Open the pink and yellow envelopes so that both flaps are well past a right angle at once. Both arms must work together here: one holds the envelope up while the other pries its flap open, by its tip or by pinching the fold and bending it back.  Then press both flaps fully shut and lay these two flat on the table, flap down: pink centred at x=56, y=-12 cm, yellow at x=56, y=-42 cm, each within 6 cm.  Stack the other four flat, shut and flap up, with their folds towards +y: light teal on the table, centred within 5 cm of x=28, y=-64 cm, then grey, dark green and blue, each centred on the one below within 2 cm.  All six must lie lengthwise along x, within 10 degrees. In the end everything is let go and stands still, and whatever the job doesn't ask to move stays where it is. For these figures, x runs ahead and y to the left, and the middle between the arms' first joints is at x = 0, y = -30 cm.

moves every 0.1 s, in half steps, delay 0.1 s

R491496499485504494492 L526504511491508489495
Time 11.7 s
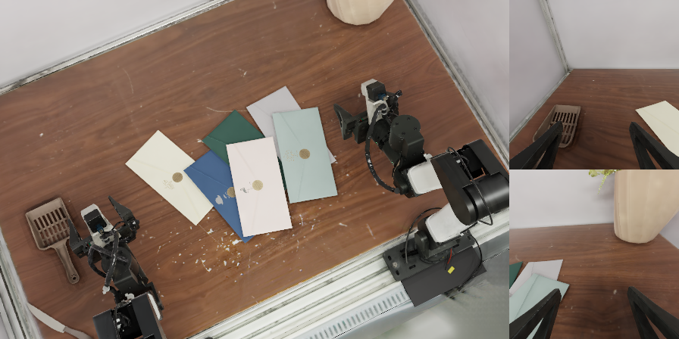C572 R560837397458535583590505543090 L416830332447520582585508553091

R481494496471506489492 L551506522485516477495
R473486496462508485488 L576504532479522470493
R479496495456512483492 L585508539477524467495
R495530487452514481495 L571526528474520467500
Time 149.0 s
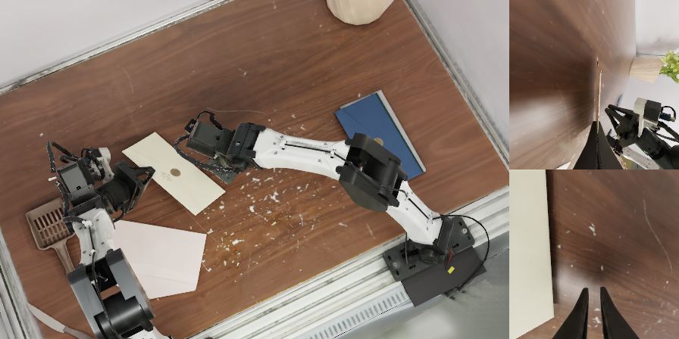C572 R489845364485594532560483578019 L446838356557556560537417542002

R511372478566480528506 L500476503501496506499
R516380482566482528500 L499474504503496507499
R517384480566484528506 L498472506504496505499
R515384476565486529500 L498472506504496505499
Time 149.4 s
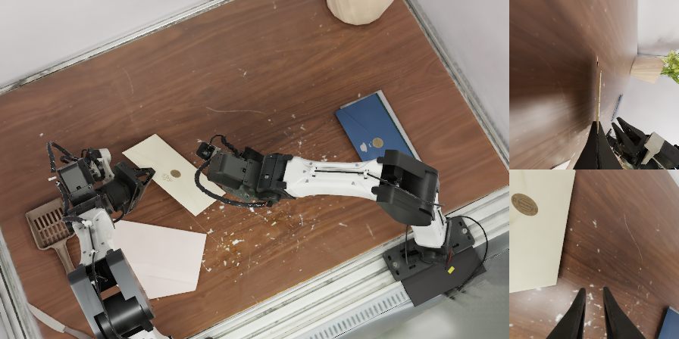C572 R495837356476582551549465580026 L446838356556557560537418544002

R512388467564486531506 L500472507504498505499
R511392461564486531500 L501482506
R509398457563486533506 L506486502499502502499
R509402453563488533500 L511488498497504498499
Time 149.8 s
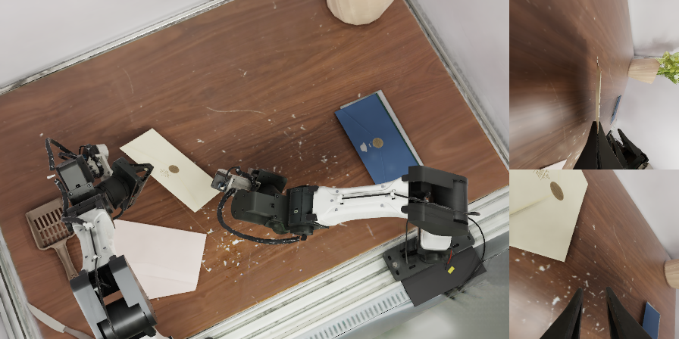C572 R500833347464566567540446574033 L446834357555557561539418542002

R506408457557492534505 L534470500493512495499
R501412461549494535500 L556454504492520494499
R499414467543496536500 L573444505491526491499
R497416480532502535500 L557462496493520493499
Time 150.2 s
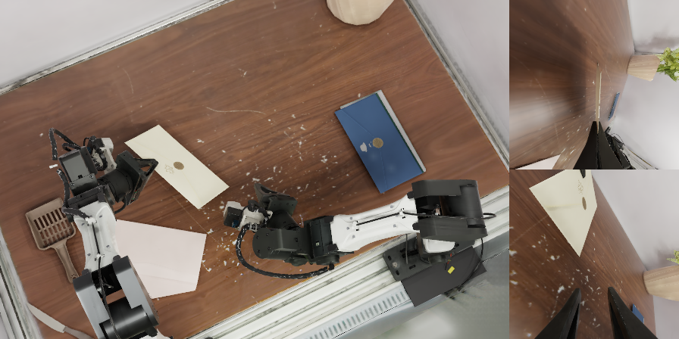C572 R502831339454547575533431564037 L452827360559558556541418541002

R491416474530500534505 L550472489490520490499
R487420471530500534505 L545482485488518489499
R488434465531498529500 L547476492490520490499
R493446473523500526500 L542488493493518490499
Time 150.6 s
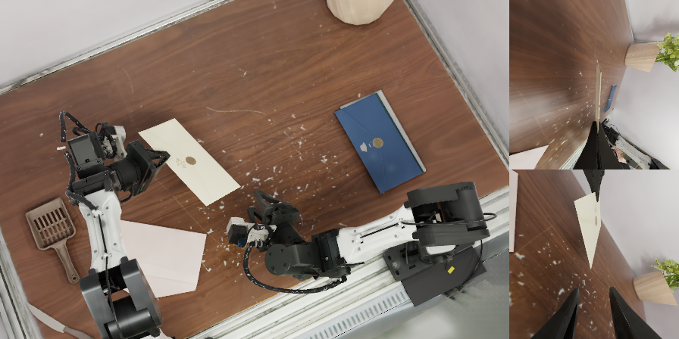C572 R501828334447533578534424555042 L458820360564558550542419540002

R488448479521500525500 L530506489490512490499
R486444482519502526500 L514522488489506492499
R481448482516500526500 L509526491492504494499
R484450481513500524500 L505524496495504494499
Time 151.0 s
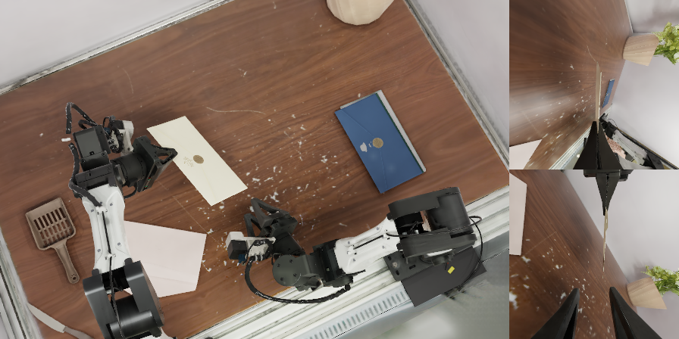C572 R499828331444523580534419548042 L461818359567558547542419540002

R487450483511500523500 L506522499495504494499
R490450483511500523500 L507524497496504495499
R491454481509500521500 L504520498496504495499
R493456485506502522500 L504514498
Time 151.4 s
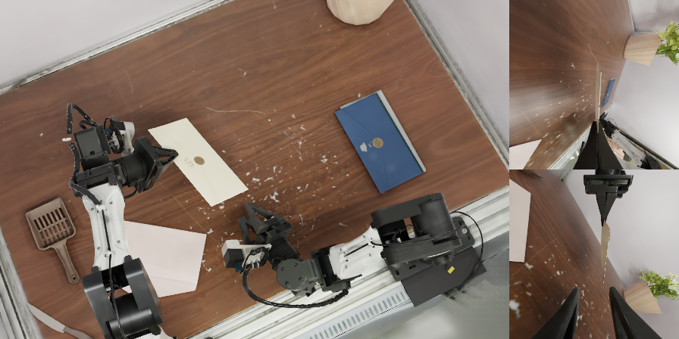C572 R496827329442517579534416543042 L461819359568557545541419541002

R498456489504502522500 L502508497
R500454493500502520500 L501504498
R502456494499502519500
R503460492497504518500 L500504497
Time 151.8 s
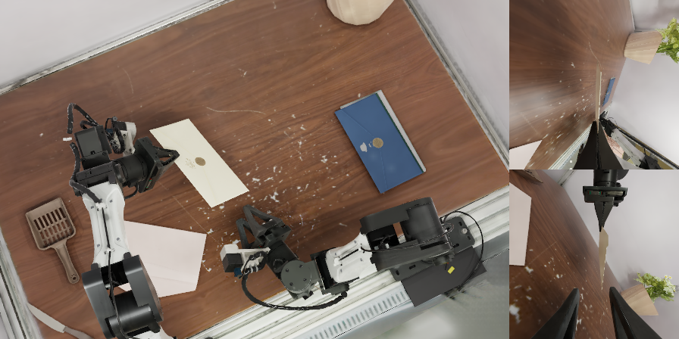C572 R496826328441513579535415540042 L462820359569556545541418540002

R505464493496504517500 L500504497
R503468495497502515500 L500504497
R501474498496502512500 L500504497
R500476500497502510500 L500504497
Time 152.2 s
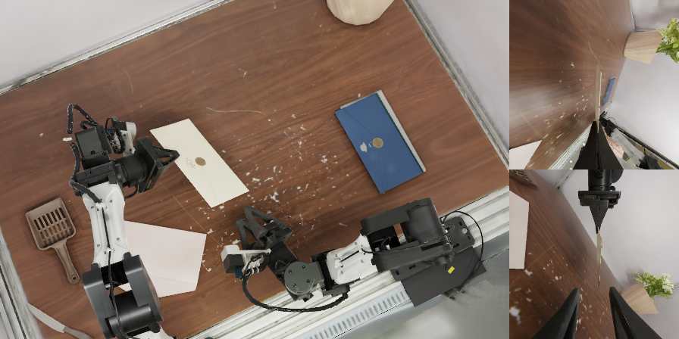C572 R496823327441510580540418540042 L462820359569557544541418540002

R500484500498500506500
R500492497
hold
hold
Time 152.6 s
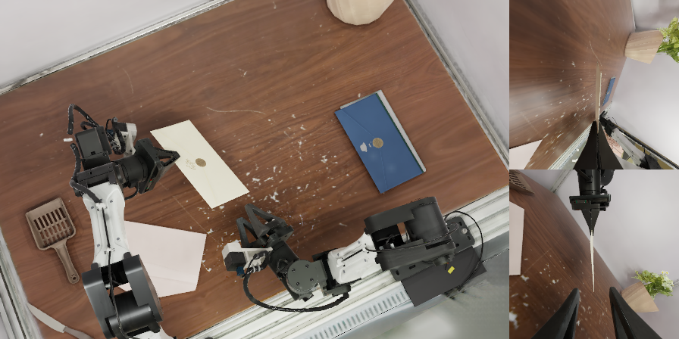C572 R496821327441509580543419541042 L462820359570557544541418540002

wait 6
R479502519
R459502540
R447500550
R442506557
R451518544502496494494
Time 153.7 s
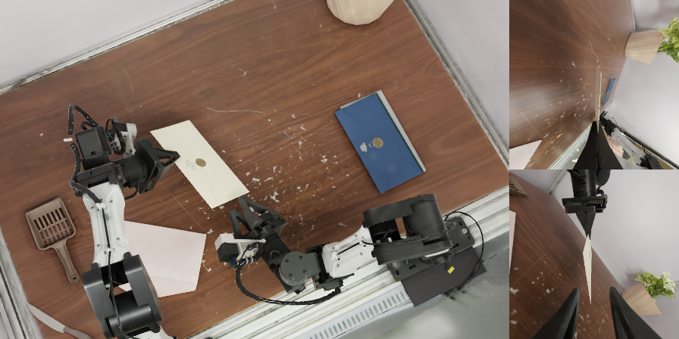C572 R490819335442509581545421541041 L462821359570557544541418540001

R460524533502496494494
R472520519502496494488
R479516509502496494491
R487514505501496496495
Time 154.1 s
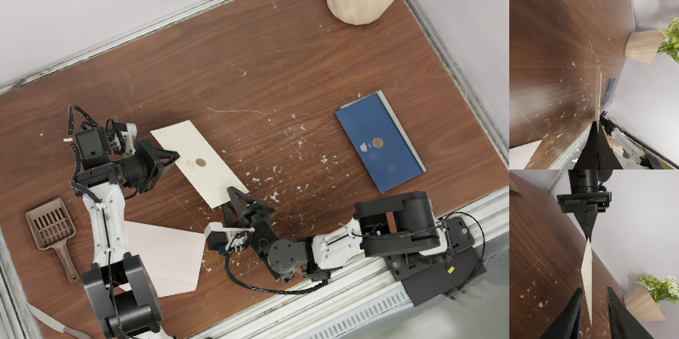C572 R487820337441509581544420541029 L462821359570557544541418540001

R489514505
R491512506
R491512506
R493512507502500497471
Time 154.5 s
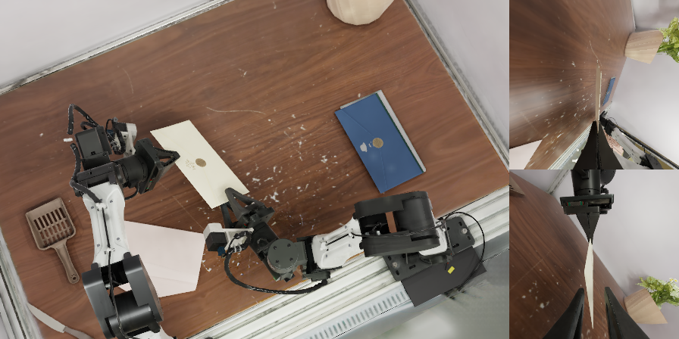C572 R486821337441509580543420541020 L462821359570557544541418540001

R495510504502500497471
R499504502501500498488
hold
R500496503
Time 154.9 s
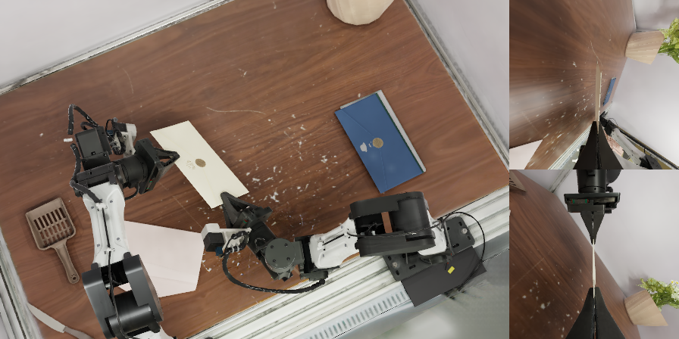C572 R486822337440510580541419541001 L462821359569557544541419541001

R500496503
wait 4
L500494500500502500514
L500492497500502500511
L496490495500502500508
L492486497
R501502496 L494486498503502502495
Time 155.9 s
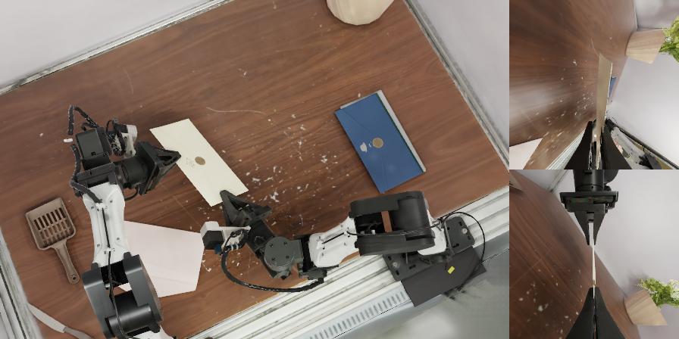C572 R486822338441510580542419541001 L462821358570557543541419542012

R501502496 L493486500503500502495
R501502496 L492488501
R502500497 L492490501
L492490501
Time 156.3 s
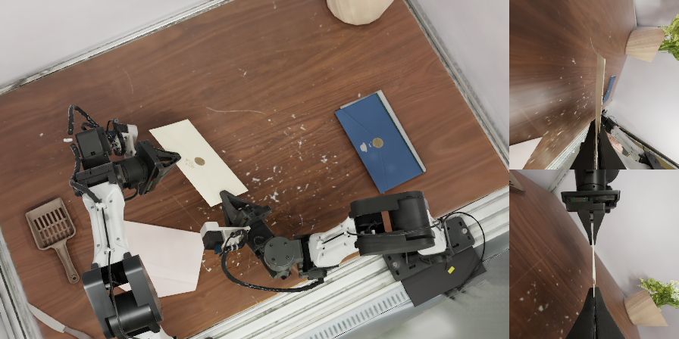C572 R485822338440510580542419541001 L462820358570557543541418541006

L492490501
L492490501503500502494
L493492503503500502494
R504500501 L493494503
R505500503 L495494504
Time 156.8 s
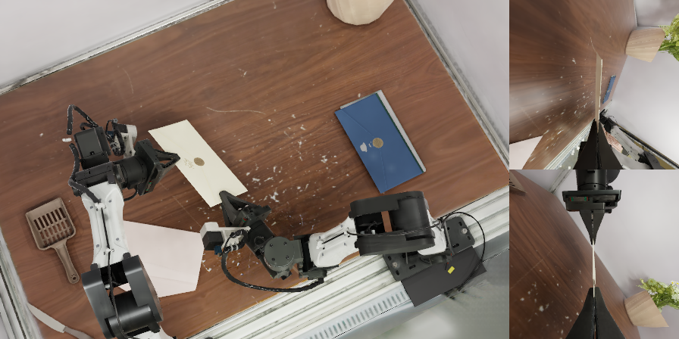C572 R485822338440510579541419541001 L462820357570557542541419541002

R505500503 L495494504
R503504502495504507499 L495494504507498497499
R503506500491504513499 L495494504511498491499
R500510497484506518499 L496496502515498486499
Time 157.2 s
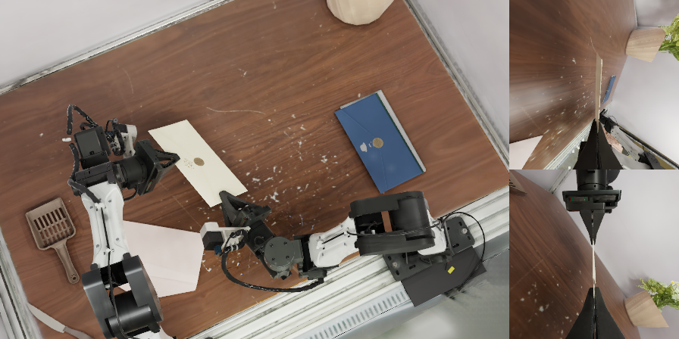C572 R485822338440510579541419541001 L462820357570557543541419541002

R498514496480506525499 L496496502518498481499
R496514495471510541499 L498490506527498473499
R492510494462512554499 L499480512536498464499
R489504495455514566499 L500470514542498459499
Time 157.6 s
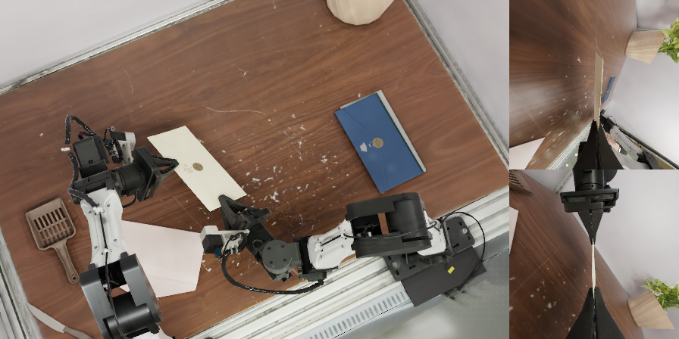C572 R484827336439513578541421545002 L461826355573552545534416542003

R486494495449516574499 L502456518548498453498
R483486493446518582499 L505446521552500451500
R480480490446520586499 L504438518555502451495
R483472490453518577498 L506434516547506462493
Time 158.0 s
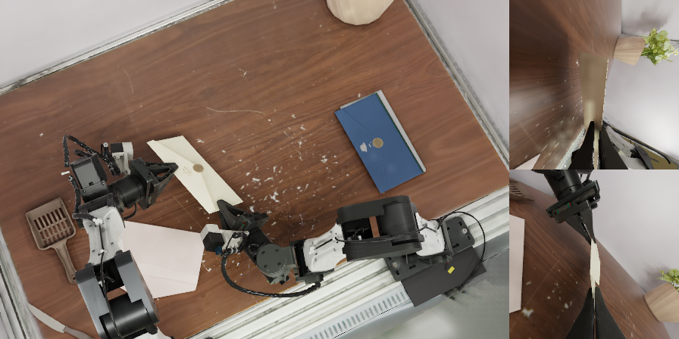C572 R483831335440515578554435554002 L460829355576533556517407532010

R487468491462514566498 L507432515537510472491
R490470490470508555498 L507440510527512480489
R491476489473506547498 L508450506520512485488
R492484487478502541498 L504462501515510489494
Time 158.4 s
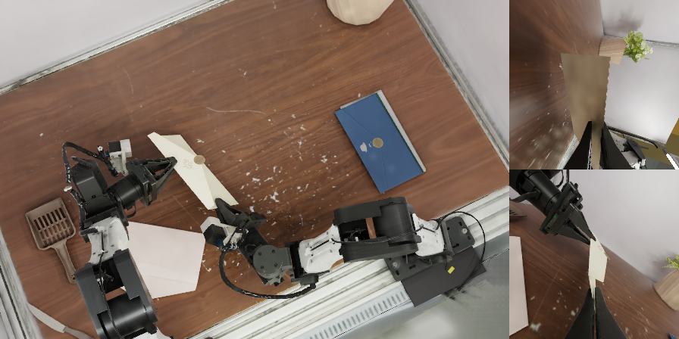C572 R482828336442512581565447554003 L460824357578521559509403522014

R492488487479502536498 L501468498513508489494
R492490487482500532498 L483470486510508493508
R494494488484500526498 L464472472507506493508
R498496496497498508498 L462458478497504508496
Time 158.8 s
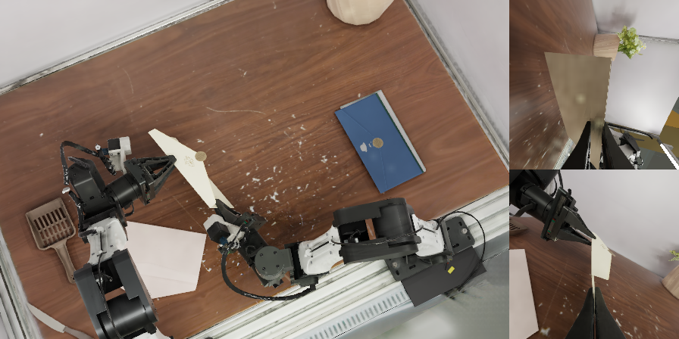C572 R482826333440509580574466559002 L455820356579515559506402517019

R503498512514498480499 L481450482485506521494
R509500519526498460499 L515438486472510532491
R512502521534496448499 L533446477463510538495
R518498523541494439499 L557470475450508538493
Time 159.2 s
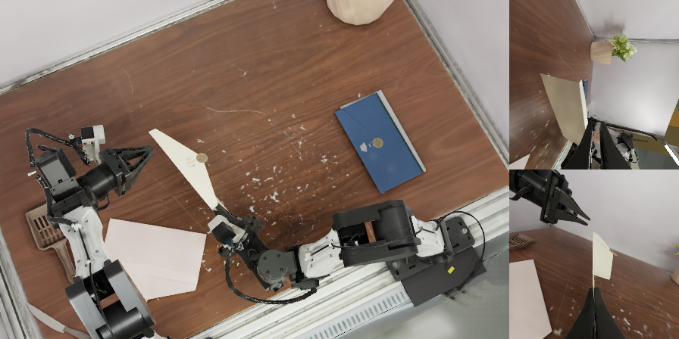C572 R482825333440508580572462558002 L451804359576528558522404518007

R521492525546494432499 L571486477445508539500
R522484528547492431499 L583502483444506541494
R517476527547492431499 L585510492444504544500
R517478524548492429499 L583526498446502545500
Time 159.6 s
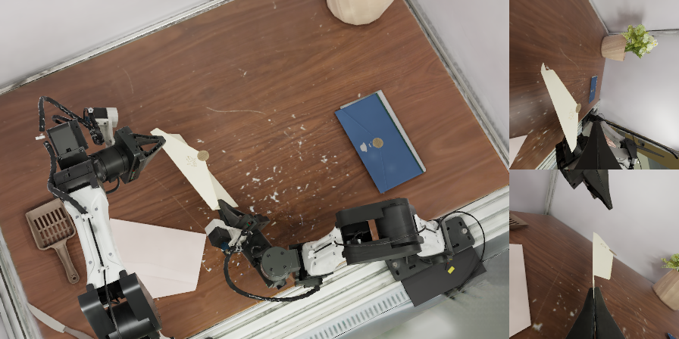C572 R484823335441508581564443552001 L461797360572549549539413529000

R515484523549490424499 L578538504443498545500
R514488522551490421499 L565564502441494544500
R514488522550490420499 L557578496441492544500
R510486520551490421499 L540582485443492545500
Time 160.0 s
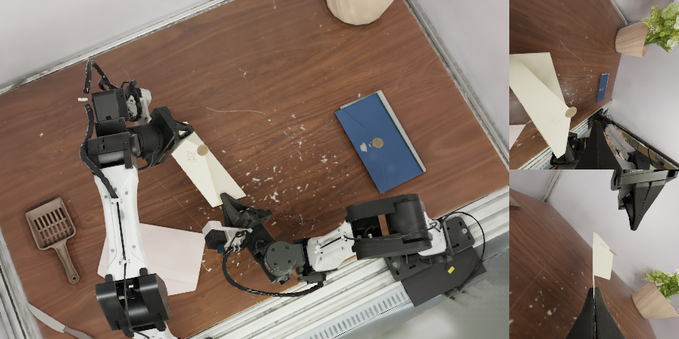C572 R486819337442507581549423541001 L474796364561569538557428540000

R512486518550488420499 L528576481447492546500
R510488517550488420499 L514568478456494537500
R508486516550488420499 L501562474463494528500
R507486515549488422499 L495556472470494521500
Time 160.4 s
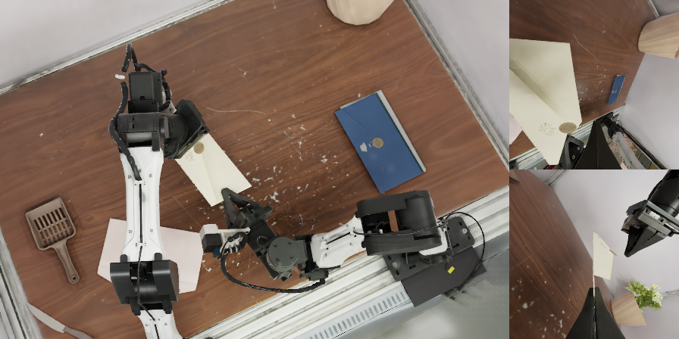C572 R487815338442506581529409528001 L479800364549583528567444549000

R505488513550488420499 L497548476476496517500
R502484514549488422499 L498540482481498513500
R501480513550490423499 L500538483480498510500
R497476510550490423499 L500536483483500510500
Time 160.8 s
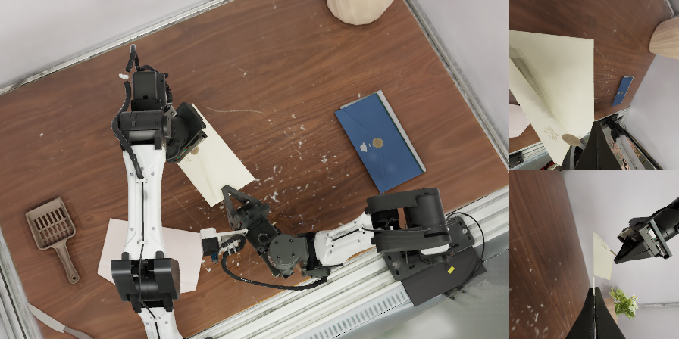C572 R487813338442507581506401513001 L477802363545585525568448553000

R493472510549490424499 L497534483484500508500
R495476511544490431499 L490538476484500508500
R497482510539490439499 L480542469484500508500
R500490510532492449499 L467548454484500508500
